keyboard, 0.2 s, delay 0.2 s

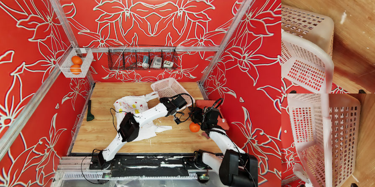R 365 742 449, -30 49 82, 19 87 -45, 48. L 202 731 462, 13 81 58, -83 41 -39, 62. Camera 875, -1 77 64, 100 1 0

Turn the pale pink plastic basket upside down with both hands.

R> a4 f9 w15 x1 L> d2 f18 w14 x1
